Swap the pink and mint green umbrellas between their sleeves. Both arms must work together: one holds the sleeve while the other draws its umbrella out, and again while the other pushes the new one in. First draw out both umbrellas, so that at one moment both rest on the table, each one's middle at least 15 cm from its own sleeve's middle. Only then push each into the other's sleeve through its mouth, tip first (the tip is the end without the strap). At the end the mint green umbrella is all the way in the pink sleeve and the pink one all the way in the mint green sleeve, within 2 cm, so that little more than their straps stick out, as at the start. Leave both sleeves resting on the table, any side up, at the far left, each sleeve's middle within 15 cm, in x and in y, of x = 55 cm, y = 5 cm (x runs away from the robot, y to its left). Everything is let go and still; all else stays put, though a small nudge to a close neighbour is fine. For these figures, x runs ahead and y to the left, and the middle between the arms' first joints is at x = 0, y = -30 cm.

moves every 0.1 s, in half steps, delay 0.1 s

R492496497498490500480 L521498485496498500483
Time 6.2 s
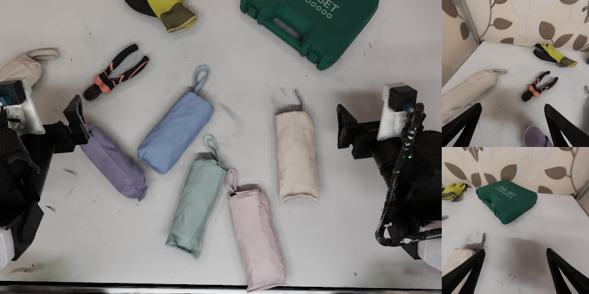C577 R568664307489542590599501512097 L424660309496545589600497505096

R484494493496482502480 L542498469494498500483
R475488488492472502489 L561494452490496501491
R471480488494466502500 L561494444490492499500
R467472490494462502500 L552502441486486501500
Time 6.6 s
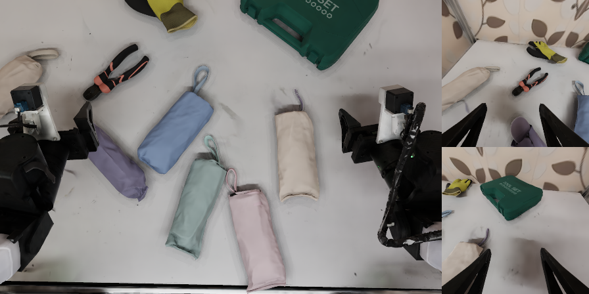C577 R566665305482545587598503519078 L433658305500547588600497502080

R472478494496470502500 L523510454486484501500
R469482492494468502500 L521512455486482503500
R469482488494466502500 L527504454486482501500
R467476488494462502500 L551492449488484501500
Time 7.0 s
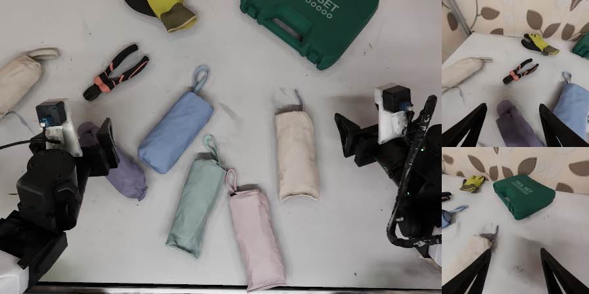C577 R563663304470548582595505532078 L442660296498553585600498504080

R473474492498470502500 L532484466494484500500
R471476488496468502500 L526482466494480500500
R469478486494466502500 L528488460492480501500
R469476484494462502500 L547486451492482501500
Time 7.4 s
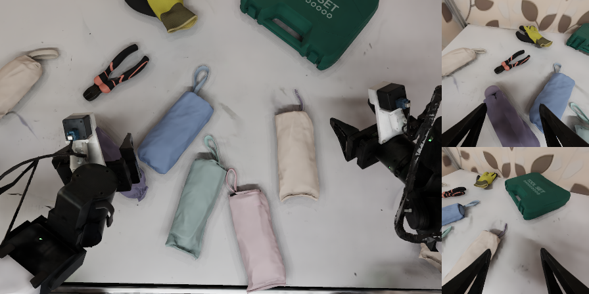C577 R559662302458551575589507545078 L451659290497558582600498505080

R473476488496470502500 L530488464494484500500
R473480484494468502500 L522496463492480504500
R471482480492466501500 L523496458490480507500
R469478480492462501500 L545492451490484505500
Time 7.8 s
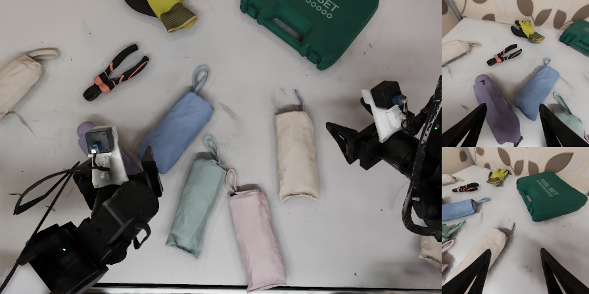C577 R556659301448553566581508558078 L462658282496562578600497508080

R475482484494470502500 L528490464494484504500
R473490478492468502500 L520492463494482504500
R472496476488466503500 L523494458492482506500
R468490476488462501500 L543490449492484506500
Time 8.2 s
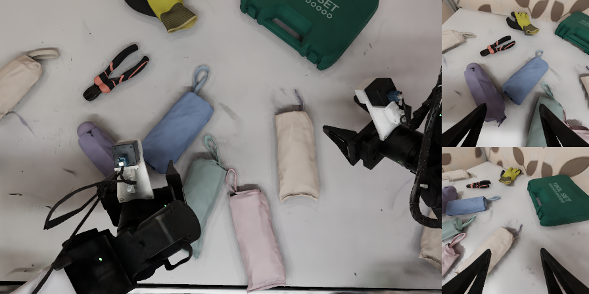C577 R553657300441555559574508567078 L470658276495566575599496510080

R475488482490470503500 L528490462496486506500
R472490476490468503500 L520492463497484508500
R470492472488466503500 L522492461495484508500
R466488470486460503500 L539488453495486508500
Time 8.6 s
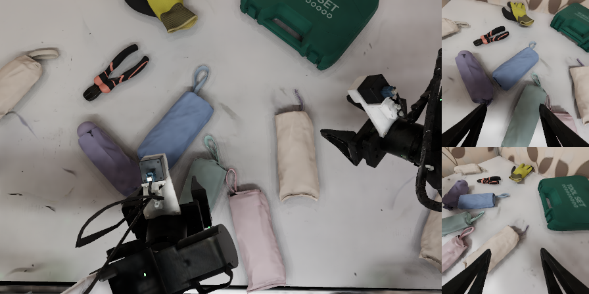C577 R551656299435558549565509576078 L480657269493569572599496513080

R472488474490468503500 L526488464497490508500
R468488470488468503500 L522492463495488508500
R464490464486464503500 L523494456491488511500
R460486466486460503500 L543494449489488509500
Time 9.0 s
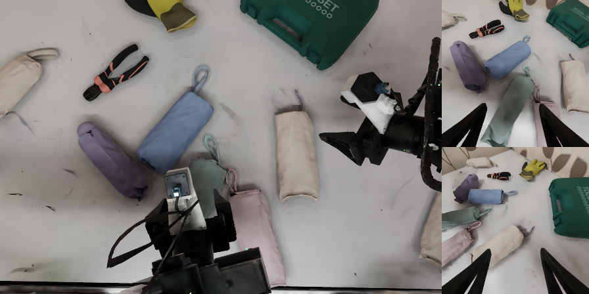C577 R548654297430561538554510583078 L489656264492571570599495516080

R468488470488468505500 L527496456491492509500
R468488464488468505500 L521498457491490511500
R468486462486466503500 L521498453489490513500
R464482466486462503500 L541496445489492511500
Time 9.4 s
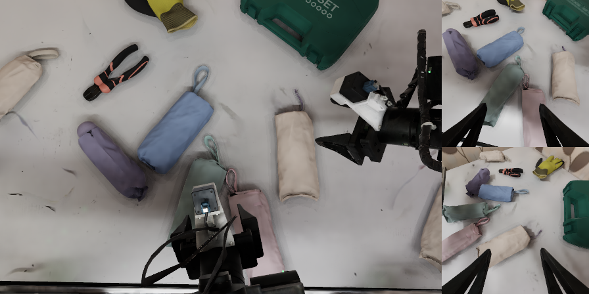C577 R545653295427564524540512591078 L500655256491575566598494520080

R470484470488470505500 L523498454491494511500
R470486464486470505500 L517498457491492513500
R469486460484468503500 L517498459489492515500
R468482464484466503500 L529496456491492515500
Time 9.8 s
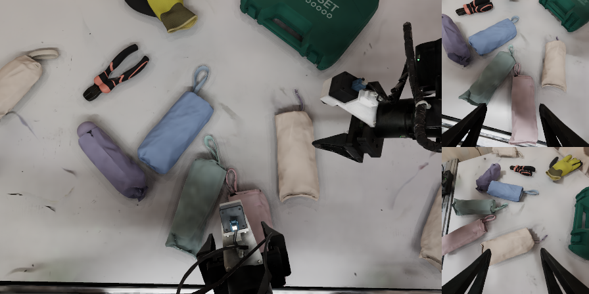C577 R542652294426566514529512595078 L508654250492578562598494521080

R472482466486470503500 L521500457491494515500
R474484462484472501500 L506500462493494516500
R476486461484474501500 L496500472493494516500
R478488465484474501500 L493498478495494516500
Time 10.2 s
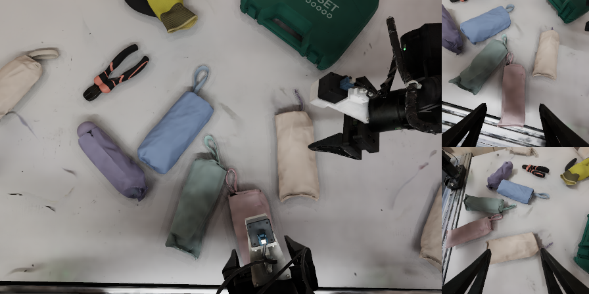C577 R538650293426567501514514598078 L517654243492581558597493523080

R482492467484478499500 L491498481497496516500
R486492469486480499500 L489500481497498516500
R488492469486482499500 L487502483497498516500
R486490469486482499500 L483502489499498516500
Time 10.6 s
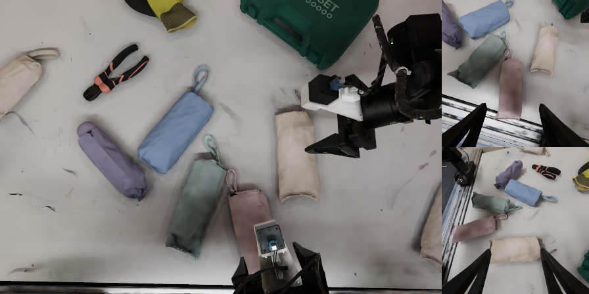C577 R536649292427568494506515599078 L520654241491582556597494524080

R484490469486480497500 L480502495499498516500
R484490469484478497500 L476502498501498516500
R488492471486484497500 L476500498501498516500
R494494470484490499500 L478500497501500516500
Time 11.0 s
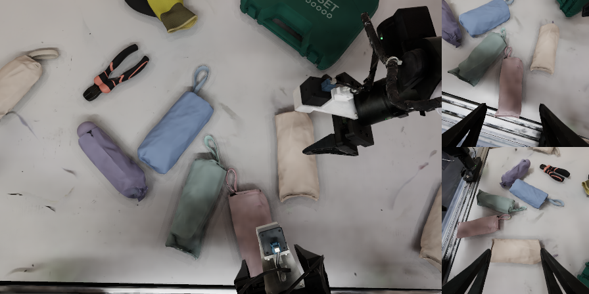C577 R534648291429570487496515599078 L520654240490583555597495525080

R498496470486494499500 L478500497501500514500
R496494474486496501500 L480502499501500514500
R497494478486496501500 L482500499501500510500
R497494478486498501500 L488500501501500508500
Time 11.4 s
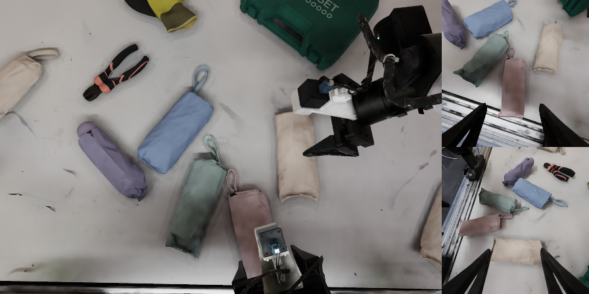C577 R534648289430570485495516599078 L518654240486582556597500525080

R497496482488498501500 L494500500
R497496486490498501500
R497498490494500502500
R498498496
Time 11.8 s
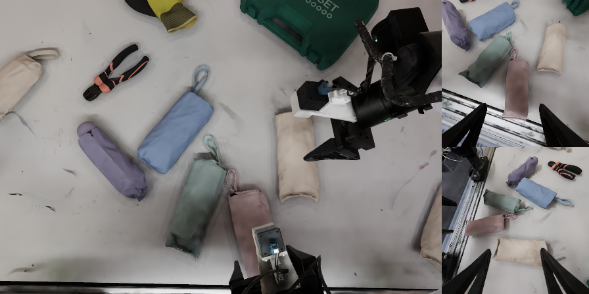C577 R534648288431569481494521598078 L517654240484582556597502525080

hold
hold
hold
hold
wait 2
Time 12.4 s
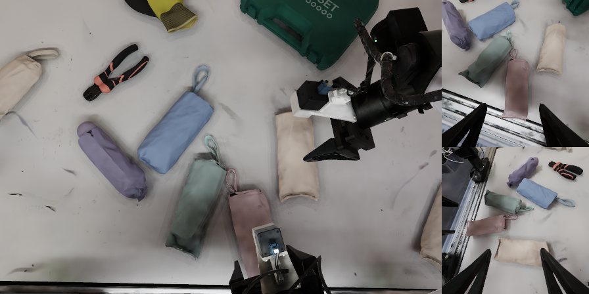C577 R534648287430569481494521598078 L517654240484582556597502525080

hold
hold
hold
hold
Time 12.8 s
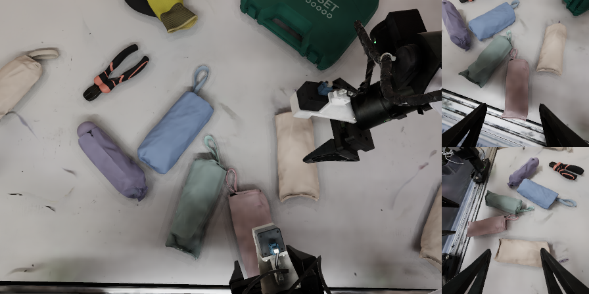C577 R533648287430568480494522597078 L517654240484582556597502525080

hold
L504528498500504498500
L508556498500508498500
L506584496500510500500
L508588498502510498500
L512582499502510496500
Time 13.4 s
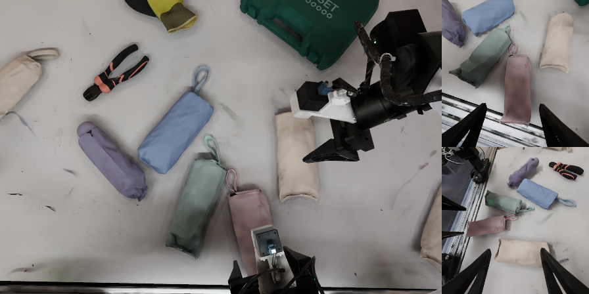C577 R533648287430568480494522597078 L517662239485582555597502523080

L512564501502508496500
L512554503502506496500
L508544505504504498500
L502542506
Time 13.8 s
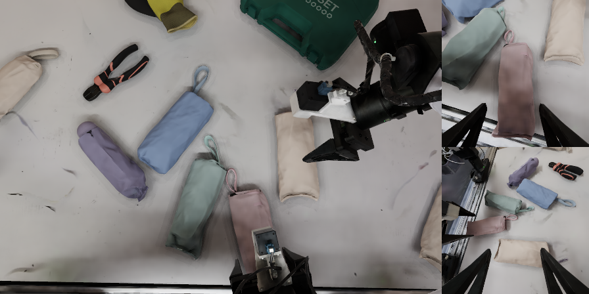C577 R533648287430568480494521597078 L519673239488583555598500521080

L498540506
L494532506
L494526506
L494524506
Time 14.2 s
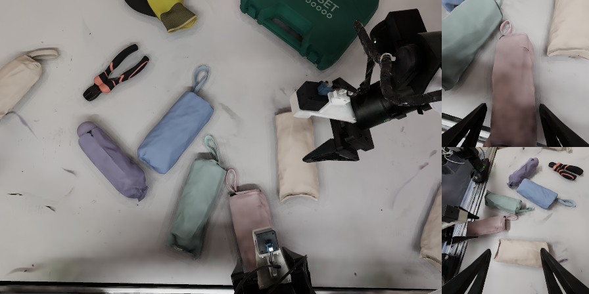C577 R533648287430568480494521597078 L519678239488583555598500521080

L494524506
L490526507
L490522507504504504500
L490514507504504504500
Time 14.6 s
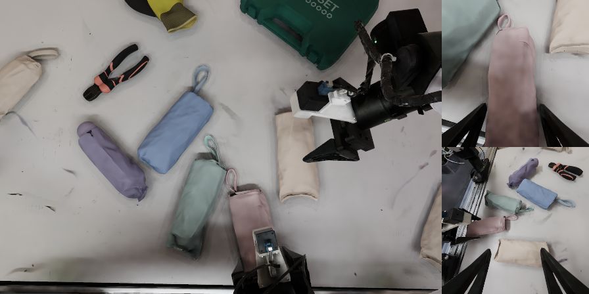C577 R533648287430568481494521598078 L519681239489583555598499521080

L492508506
L490506507
L490506507504502504500
L488506507504502506500
